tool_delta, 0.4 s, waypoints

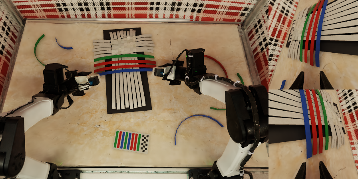R 127 804 445, -65 59 48, 10 -56 82, 26. L -180 778 397, 53 55 64, 26 62 -74, 26. Camera 859, 1 92 40, 100 -1 0

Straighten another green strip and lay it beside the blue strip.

R491488458504479561501 L566552444501477441500
